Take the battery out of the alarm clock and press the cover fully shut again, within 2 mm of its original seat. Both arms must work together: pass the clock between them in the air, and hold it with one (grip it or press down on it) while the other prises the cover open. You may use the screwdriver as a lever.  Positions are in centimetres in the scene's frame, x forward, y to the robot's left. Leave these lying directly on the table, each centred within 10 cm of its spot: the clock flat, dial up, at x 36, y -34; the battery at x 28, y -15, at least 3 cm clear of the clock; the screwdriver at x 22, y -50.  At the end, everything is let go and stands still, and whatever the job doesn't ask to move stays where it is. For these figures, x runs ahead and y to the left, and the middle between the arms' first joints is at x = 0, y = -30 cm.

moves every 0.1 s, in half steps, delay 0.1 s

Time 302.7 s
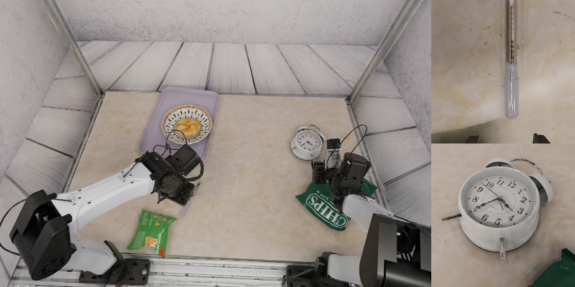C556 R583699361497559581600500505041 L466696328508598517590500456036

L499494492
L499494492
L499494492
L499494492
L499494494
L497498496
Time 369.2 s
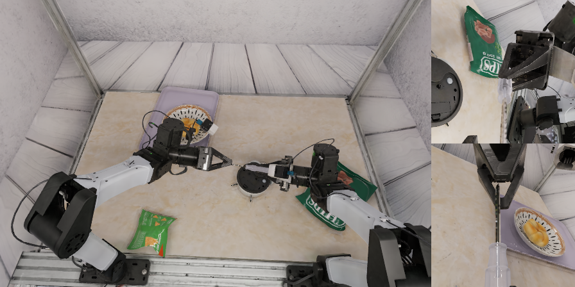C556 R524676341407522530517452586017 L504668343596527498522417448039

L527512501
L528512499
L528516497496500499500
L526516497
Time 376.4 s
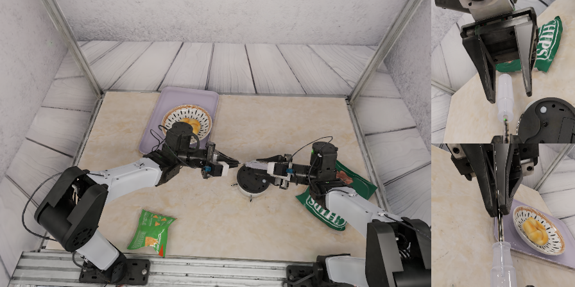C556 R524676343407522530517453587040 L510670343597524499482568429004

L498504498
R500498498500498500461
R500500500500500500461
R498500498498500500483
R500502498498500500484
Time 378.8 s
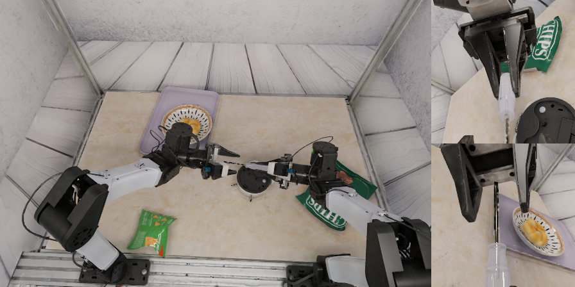C556 R524676343407522530517452586017 L509671343597525498482567428044

L417472500
L437476489
R518500511500506500490 L459490485491502506500
R536500522500514500490 L475504486480496512500
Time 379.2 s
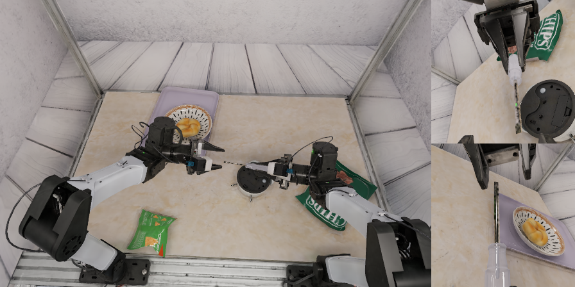C556 R524676343407522530517453586017 L497667345597525501483567427044

R561500534500522500490 L495512493470488515500
R574500540500528500490 L511510504469482518500
R560500530500522500490 L516504509476482514500
R562500528500522500490 L524500512476480514500
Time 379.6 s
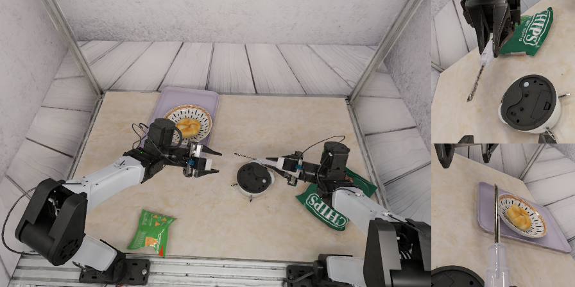C556 R533676348412522541528453584017 L497670344595532502483555418044

R568500529500524500490 L529506515473476517500
R561500526500522500490 L525506516476478516500
R565500525498524500490 L527510518474474517500
R569500524496526499490 L525518518471472519500
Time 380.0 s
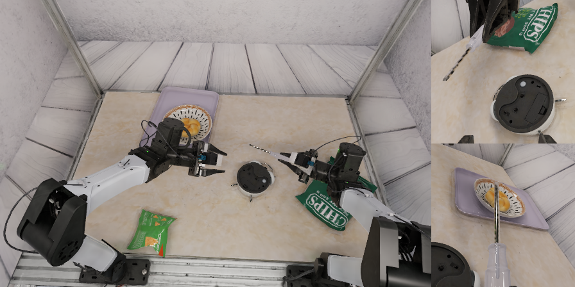C556 R545676353418522554539453579017 L501671344591540507488543411044

R561500522496522499490 L523516514474476517500
R563500525488528500490 L525516516475472519500
R566498531482534503490 L525518516473466519500
R561498536474538505490 L531520513471462521500
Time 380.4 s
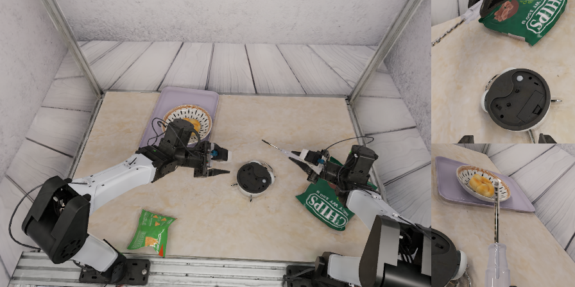C556 R554677355425524562550458576017 L505675344586550511495530405044

R554496539468540506490 L531520513469458522500
R528496534463536507490 L527520514472454523500
R515498530459534507490 L523518514472450523500
R500498522454532506490 L520518513476448523500
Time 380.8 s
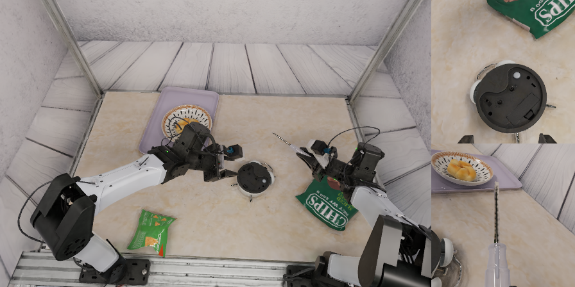C556 R560678359434532568562472573017 L509677344579560517508518402044

R495498519454534506490 L518518511477446520500
R496496513454536504490 L516520509481444520500
R497498509454538504490 L514520508483442519500
R501496504456540502490 L514520508487440517500
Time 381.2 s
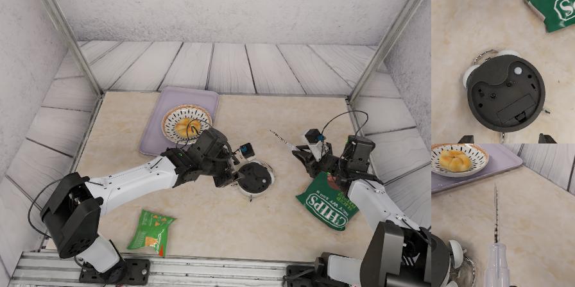C556 R556679360442547566573494568017 L513681342565571528532508406044

R500496500457540499490 L512518508491440516500
R503492493459542499490 L509516506496438513500
R504490489461544497490 L507514505500438510500
R507486484462546494490 L507510503505436507500
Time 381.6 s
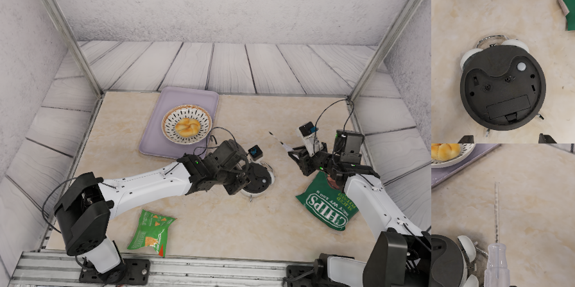C556 R554680359452561562583510555017 L516685339551577539554506416044

R509484480462546492490 L507508503509436505500
R514480475466548490490 L507504503514436502500
R517478469467550487490 L504500501518436499500
R521474460471552483490 L502494500521438494500
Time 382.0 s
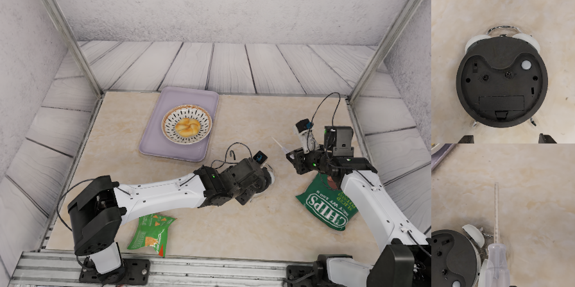C556 R552680355465575556592516536017 L518688336537577552574510433044

R525470457472552481490 L503490495527438491500
R534464451476554478490 L503484493530440487500
R540460448480556477490 L502480489534442484500
R544458448486552476490 L502476487537446479500
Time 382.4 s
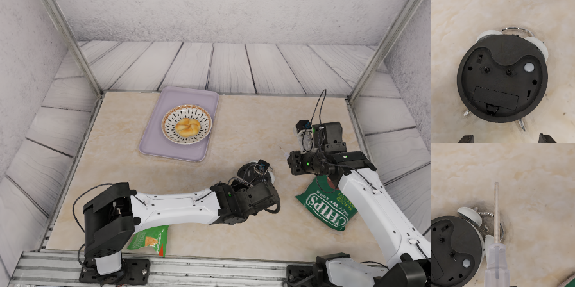C556 R552676347482585550598513514017 L521689331526569567588511455044

R544456450490550475490 L502472486541450477500
R545458458494542477490 L505490481542454474500
R542460464498536478490 L508508476544458472500
R529466479499530484490 L505536485537468477500
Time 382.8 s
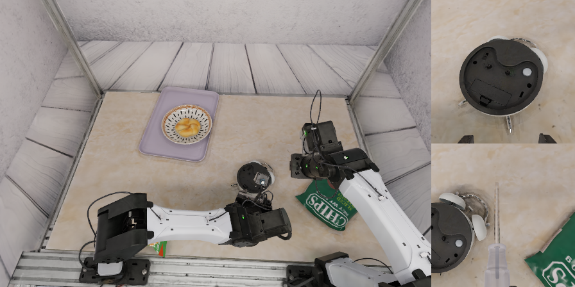C556 R555672340498589545600505495017 L523690325518555581596507474044

R510470490501524492490 L501556496529476483500
R498472502500520498490 L495568505522482488500
R501480506502514498490 L494546509517486493500
R483482509496518503490 L494548511513490496500
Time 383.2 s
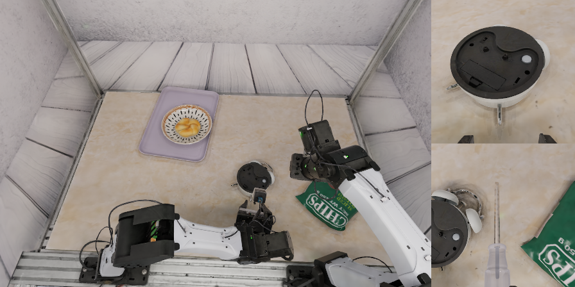C556 R554670338501590543599505486017 L523701323515548587598502482044

R463480507491522508490 L494554513511494496500
R437476509486530513490 L494558523512494500500
R428478505481536518490 L493558532511496504500
R424484493477542518490 L500538545511496504500
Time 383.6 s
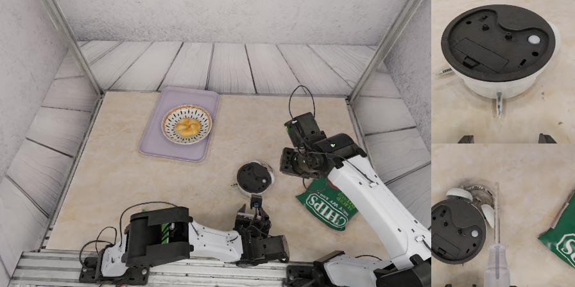C556 R544668340498594535597510477017 L523710323516546587598499483044

R424488485474546517490 L500524557509496503500
R453492484481536509490 L500514545509496505500
R454494480481536505490 L499516539507498507500
R449494474478538504490 L500522536506502509500
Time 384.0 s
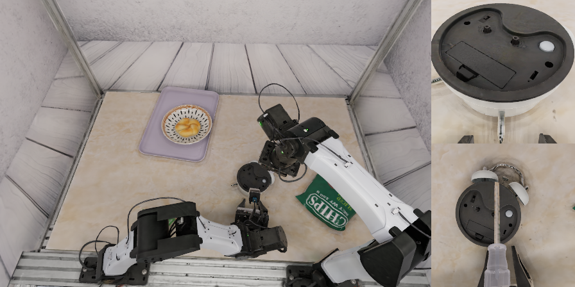C556 R533668338496597524590515459017 L524712330515544589599497485044

R456492483484530501490 L497520531506502509500
R449496476482532501490 L492518524504500511500
R450500470479538498490 L494514511504500511500
R461496476483532497490 L495514505504500510500
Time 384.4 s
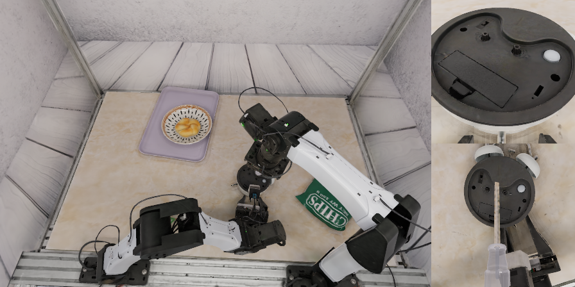C556 R523668336495599516584513447017 L524713333515543589599497484044

R459502473483528497490 L495514505504500510500
R469506471483526497490 L495512505502500510500
R467506473483524497490 L493512505502500510500
R474504478489518496490 L493512505502500510500
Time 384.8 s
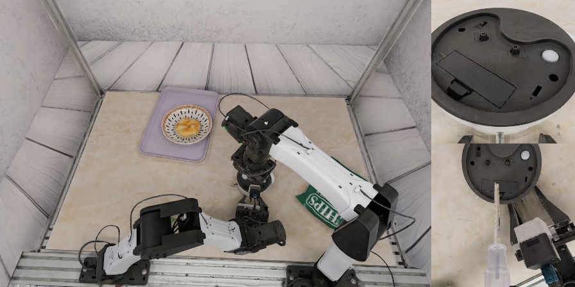C556 R514669331494600507575509434017 L525713333516543589599497484044

R485510484490512500490 L493512505502500510500
R492514491490506502490 L493512505504500511500
R493518493490502504490 L491512506504500511500
R493522495490500504490 L491512506504498510500
